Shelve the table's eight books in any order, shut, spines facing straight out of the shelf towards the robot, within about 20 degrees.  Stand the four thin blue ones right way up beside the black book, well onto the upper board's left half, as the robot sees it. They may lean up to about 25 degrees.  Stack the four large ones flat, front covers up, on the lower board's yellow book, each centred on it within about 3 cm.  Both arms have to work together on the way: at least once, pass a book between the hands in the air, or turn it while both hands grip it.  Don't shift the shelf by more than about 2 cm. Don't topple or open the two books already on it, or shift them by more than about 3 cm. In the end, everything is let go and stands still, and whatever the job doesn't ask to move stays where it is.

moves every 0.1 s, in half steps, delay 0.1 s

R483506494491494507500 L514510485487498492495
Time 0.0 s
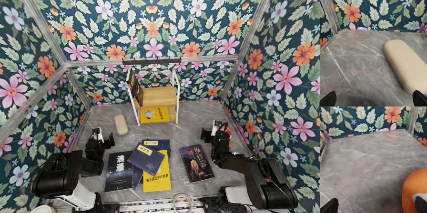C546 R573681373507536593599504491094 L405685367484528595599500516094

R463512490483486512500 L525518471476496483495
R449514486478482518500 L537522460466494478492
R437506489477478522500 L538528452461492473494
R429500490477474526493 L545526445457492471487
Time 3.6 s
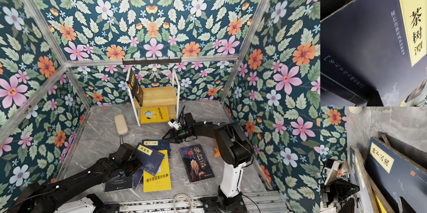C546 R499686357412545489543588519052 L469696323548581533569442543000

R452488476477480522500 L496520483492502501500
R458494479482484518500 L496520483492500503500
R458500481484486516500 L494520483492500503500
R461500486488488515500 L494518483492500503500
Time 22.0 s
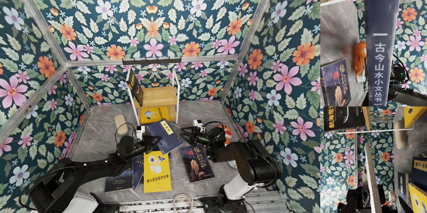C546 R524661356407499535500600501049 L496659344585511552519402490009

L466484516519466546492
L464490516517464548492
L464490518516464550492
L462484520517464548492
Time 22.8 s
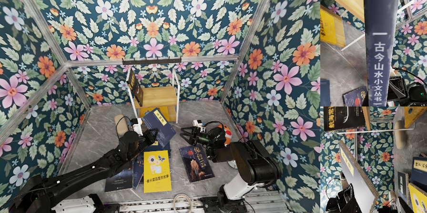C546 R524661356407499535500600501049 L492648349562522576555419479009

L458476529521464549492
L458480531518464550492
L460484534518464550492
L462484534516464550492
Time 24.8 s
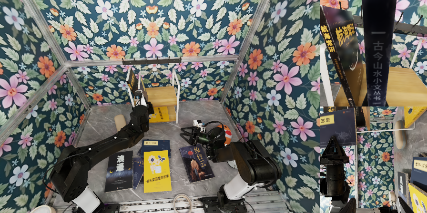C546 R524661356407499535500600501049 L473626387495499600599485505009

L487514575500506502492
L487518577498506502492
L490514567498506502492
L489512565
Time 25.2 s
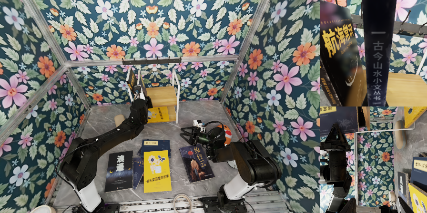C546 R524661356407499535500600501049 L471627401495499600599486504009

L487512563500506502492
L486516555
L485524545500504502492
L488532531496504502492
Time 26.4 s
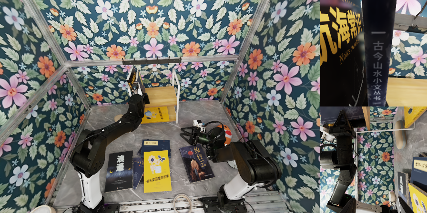C546 R524661356407499535500600501049 L466632414497499600599487503009

L494524495494498503510
L493524495494496503508
L492530497490496503500
L492532497490498503500
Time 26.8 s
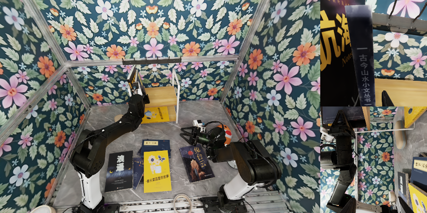C546 R524661356407499535500600501049 L466631413497497600599486503019

L492534497489498505500
L492544483487498505500
L491552469487498505500
L488546442487496505500
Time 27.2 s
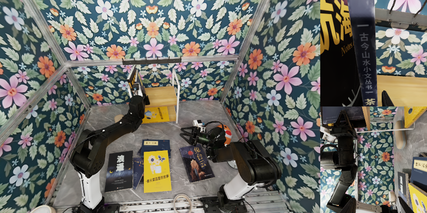C546 R524661356407499535500600501049 L466636412497501600599488503018

L486518424494496501500
L484490430
L492466429504496496500
L499460436504496496500
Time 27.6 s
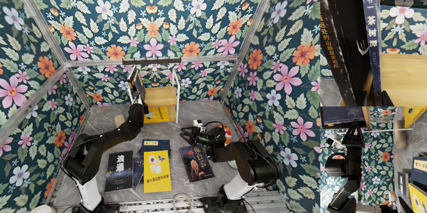C546 R524661356407499535500600501049 L464644402496508600600492505018

L503464436
L501474456
L505462460504500496514
L511448457507502495514
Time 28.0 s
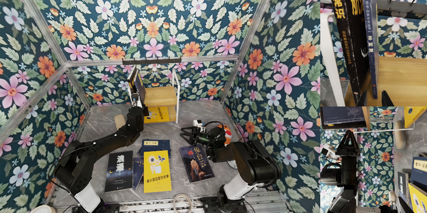C546 R524661356407499535500600501049 L466638394495505600599490505018

L512456463505502494508
L507468473
L497492488
L496506496
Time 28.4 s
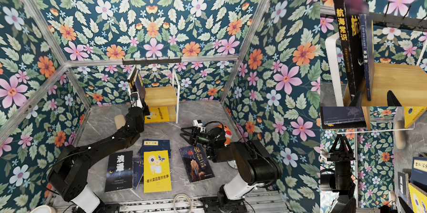C546 R524661356407499535500600501049 L468631390496500600599487504032

L496506498
L496506496
L498504496
L498500496
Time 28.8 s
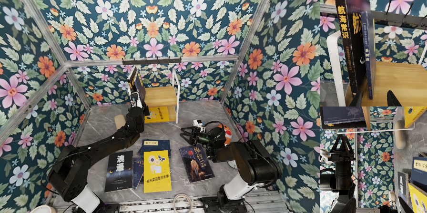C546 R524661356407499535500600501049 L467632390495502600599488505032

hold
hold
hold
hold
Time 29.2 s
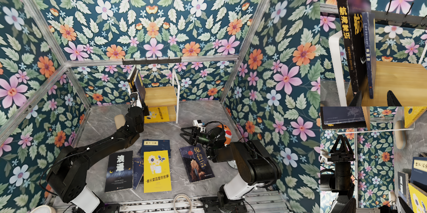C546 R524661356407499535500600501049 L467631389495502600599488505032

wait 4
R478510496497498492500 L491512493495506493500
R459522489496496481500 L482524484488512485500
R443530487495496473494 L477534475482516480500
R439534491495498469494 L472532477481518476500
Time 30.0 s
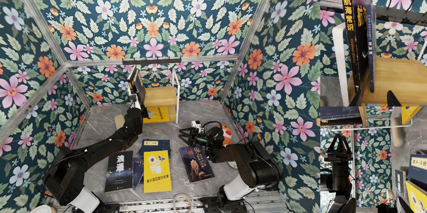C546 R520663354406504533504600501048 L465634387498506600599485503032

R436534493496498467490 L475542471479520475500
R431536486494498465494 L476552465475522475500
R434532482496496465500 L480554464474522477500
R434530478496496465493 L480552462474522477500
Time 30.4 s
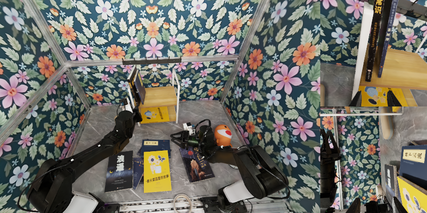C546 R510667350405516528517599500038 L459638382504514599597474499032

R434530480496496465493 L482550462474522477500
R434530478496494467500 L482550460476522479500
R432528476498494468494 L482550460476522479505
R432530476498494466494 L481552458474522479505
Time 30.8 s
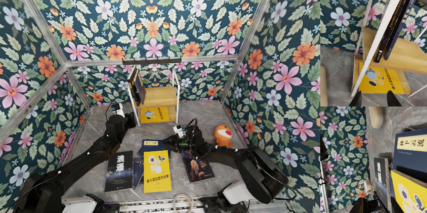C546 R496672344408533520534594501031 L453645375515525596592462495033

R434536476496494465500 L482548460476522479500
R434538474494492463493 L483548458476524479500
R435540472494492463493 L483548456476524479500
R435538472496492465500 L485548456476524479500
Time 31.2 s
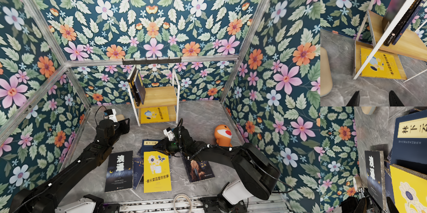C546 R484676338413547513547588503022 L446652368525533591588452494036

R435538468496492465494 L485548456476526479500
R435538466494492463494 L485548454476526477500
R437536469496492463500 L485546454476526479500
R435534466496490463494 L487548452476528479505
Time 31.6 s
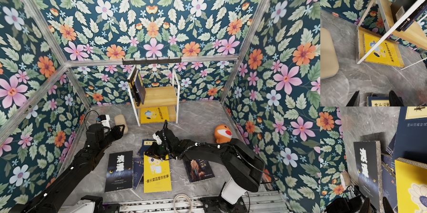C546 R472681331420560506560580506015 L440659361534540585582443494036

R440536465496490463494 L488550450476530481505
R444538463496490463500 L486552450478530483500
R442538463496490465500 L484552446478530481500
R440536463496490467500 L484550444478532479500
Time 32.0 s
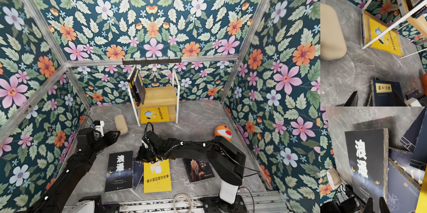C546 R460685325429571499570570510008 L434666355544546577575434497041

R447534468497492472500 L488546446480530480500
R462546478495494473492 L480544445480532480500
R478560485493496475492 L472540444480534478500
R486556496494500481500 L464542442479532475500
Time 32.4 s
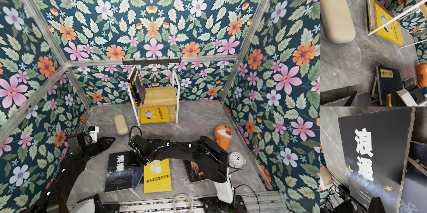C546 R450689321437578494577563514000 L426673348553550569569427500041

R490546499497500488500 L468534444481532474500
R490524499 L486522450489530477500
R494514495 L486526448487528474506
R499516494498500496500 L482528446485526472506
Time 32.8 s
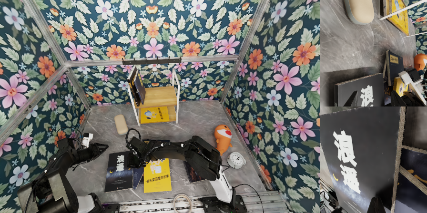C546 R449697321442581492580558512000 L418680342561553559563422505041

R501516492 L481522456487520472500
R501516492 L481526454485520474500
R501516492 L481524454483520474500
R501516492499500494500 L475528455481516476500
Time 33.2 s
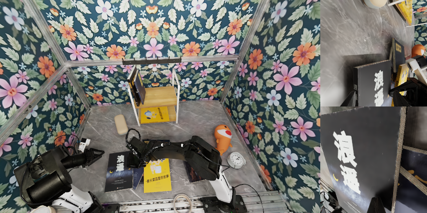C546 R449697321442581492580558512000 L411688335571552548556417508046

R501516492 L488520462484514482500
R503516494 L508520465484512480500
R502510496 L517522472482512478500
R502510496 L515528476481508476500
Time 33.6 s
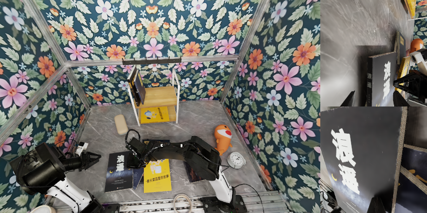C546 R449697320443582492581558513000 L407693331576551541552415510046

R502510496 L513526477480506478500
R502508496 L516516484484504480500
R502508496 L517510490488504483500
R504508496 L521508494488502483500
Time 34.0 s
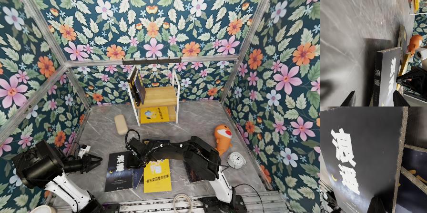C546 R449698320443582492581558513000 L408697329579549536548413513046

R504508496 L523508495490502485500
R504508496 L525510497490502485500
R506508497 L527512495488500483500
R506506497 L525508493488498483500
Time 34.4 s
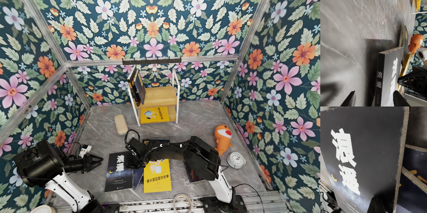C546 R448698320443582492581558513000 L409698329579550535549414512046

R506506497 L521506490488498481500
R506506497 L519500492488498483500
R506506497 L519500492488498483500
R504506498 L517498492488498483500
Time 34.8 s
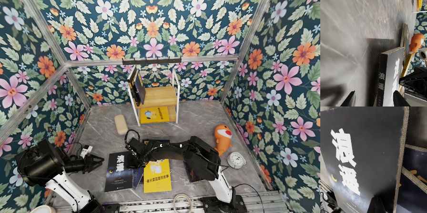C546 R448698320443582492581558512000 L410700329579550535549414513046

R504506496 L517498492490498483500
R504506498 L517496492490498483500
R504506498 L513492495493498487500
R504506498 L510490499497498490500
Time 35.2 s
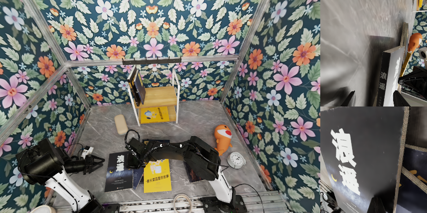C546 R448698320443582492581558512000 L411701328581548533545412517046

R504506498 L506492501499498494500
R504506498 L502496500
R504506498
R504506498
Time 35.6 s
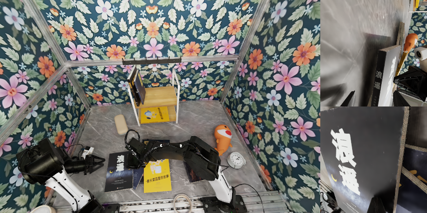C546 R448698320443582492581558512000 L412699328583545533541411518046

R504506498
R504506498
R504506498 L507508513504498502500
R504506498 L515516524504496502500
R504506498 L525516529504496502500
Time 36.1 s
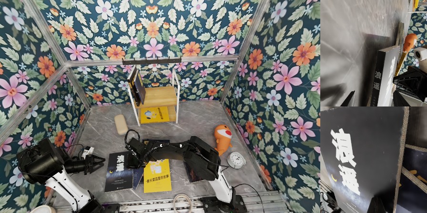C546 R448698320443582492581558512000 L413700329583545533541411518046

R504506498 L529512529506494505500
R504506498 L527506531506494505500
R504506498 L524498533507494507500
R504506498 L522496537509494507500
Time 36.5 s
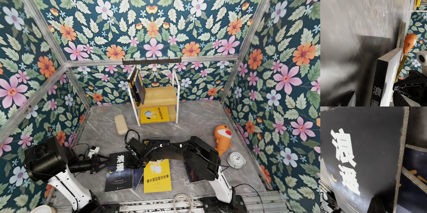C546 R448698320443582492581558512000 L420702331584544532539410520046

R504506498 L524496535509494507500
R504506498 L526494533509496505500
R504506498 L529494531509498505500
R504506498 L516490522510498503500
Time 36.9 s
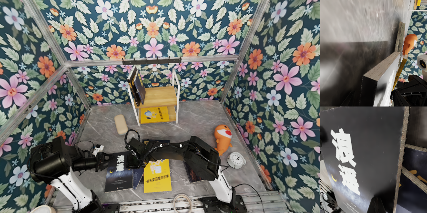C546 R448698320443582492581558512000 L425702333584544532539410520046

R504506498 L505486511510498501500
R504506498 L489478511513496495486
R504506498 L480470514517496488486
R493480507504500504500 L481462512520496480473
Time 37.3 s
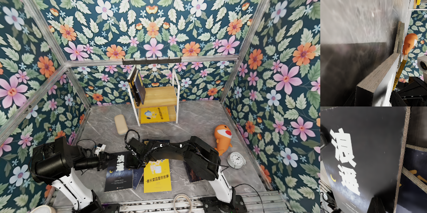C546 R448698320443582492581557512000 L428702334584544532540410519041

R482454516509502511500 L481458512521496472481
R490428519509502511500 L485458512518494470474
R500406518509502511500 L487470507507494473481
R502412516507500511500 L490484503505498489487
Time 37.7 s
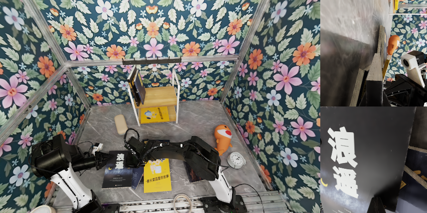C546 R448696321443582493581557513000 L426696335589526537523404513012

R510388521508500515500 L492480501503498492489
R509364529510502519500 L496470500499496494489
R504354535513502524500 L498470500497496494489
R490360537515502528500 L498474502495494493490
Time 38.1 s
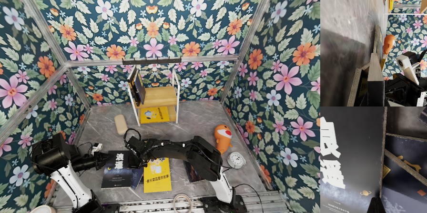C546 R453694319449586490585551511000 L425695335590523537520403512011

R488358531515500530500 L500452498503500494490
R493358523513498528500 L502430496511504495490
R498370520511498523500 L502432498510502497490
R496382518511498523500 L500446498508500497490
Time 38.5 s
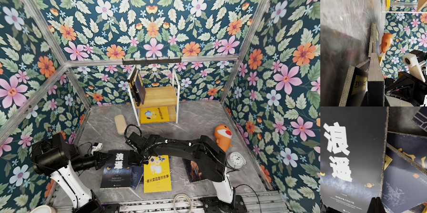C546 R454688320449586491585551511000 L426693334591521536518402511011

R496398518509498523500 L500462498
R498412516508500519500 L498472502
R496416514506500519500 L496476504
R492414517508500521500 L495478506
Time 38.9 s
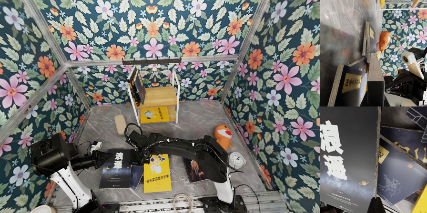C546 R457684318452587489587549511000 L426689334592519535518402507011

R486410521509500525500 L495480506
R479408524511500529500 L498486504
R477406524511500529500 L498492504
R475406525511500531500
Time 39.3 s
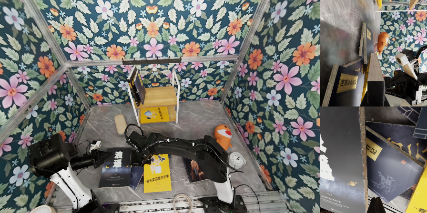C546 R459685318455589488588546510000 L426686334591518536517402507011

R475406525511500531500
R475410523511500529500
R478430516509498523500
R483460506506498515500
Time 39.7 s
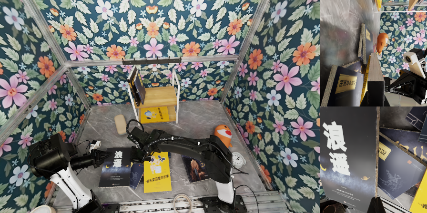C546 R458678320449586490585552510000 L426686334591518537517402507011

R492492501501498506500
R498510500
R500512498
R502514500
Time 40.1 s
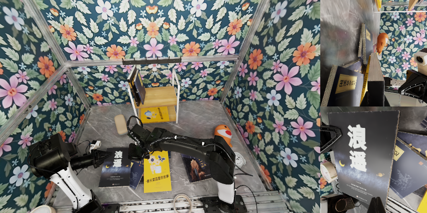C546 R456671321443581492580558513000 L426686334591518537517402507011

R502514500
R502514500
R502514498
R502514500
R502514498
R502514498
R502512500
R502512500
R502510500
R502506500
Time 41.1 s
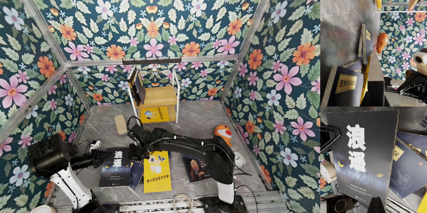C546 R455672321443582492581558513000 L426686334591518537517402507011

R502504500
hold
hold
hold
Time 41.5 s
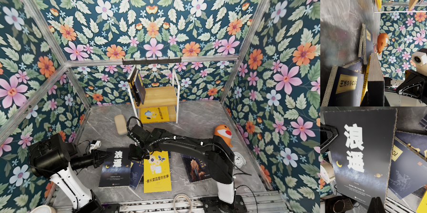C546 R456673321443582492581557513000 L426686334591518537517402507011

hold
R529500513500508504514 L509484511498488500490
R556500524499516508507 L517466524498476498490
R571494530499520512505 L523454531498470496490
R559456533502518520500 L523440531505468494490
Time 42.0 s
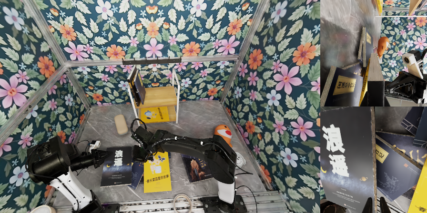C546 R462680322447584492584554508007 L427684335588521542519402509011

R539432531507514529500 L516434534507468493490
R533432526509510527500 L516420532511466491490
R540446523507510523500 L518400532517466494490
R543452525506510521507 L518398532521464496490
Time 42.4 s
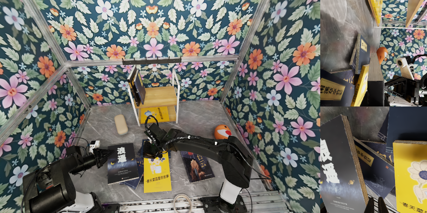C546 R472677328440580498580560501005 L431679336581522554517402514011

R545456525506512519507 L516406532522460499490
R545454525506512519506 L510420533522454500490
R546454523508510519500 L502430534522452502490
R546454523508510521505 L493432542522450502490
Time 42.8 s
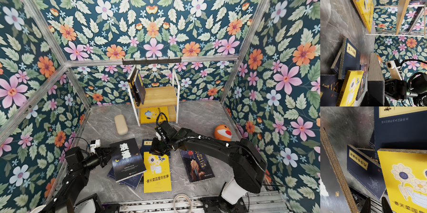C546 R482675333437578504577563494013 L437670336574519565514402513011

R545456525508512519500 L489432543526452503490
R543456525508510519500 L487432541528452503490
R541456525508510519500 L485430541530450503490
R544458523508510519505 L486428539530450503490
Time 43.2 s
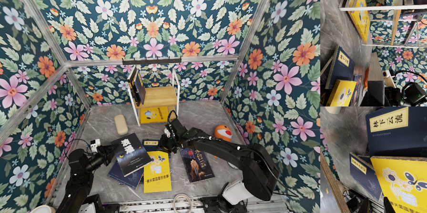C546 R491673338434574510573567488017 L440666338563518576511402514011

R546458523508508519505 L486432535528450501490
R546458523510508519505 L482438534527450497490
R544458523510508517500 L480436532527448495490
R542458523510506517505 L480424532531448491490
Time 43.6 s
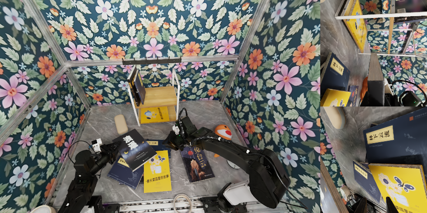C546 R500671343431570516568571482023 L443663340552517583511401513011

R542458523510506517500 L482408532538450488490
R544460523512508517500 L480394532542450485490
R544462521512508517500 L480378532548450481490
R551458526512510517508 L488368533551448476490
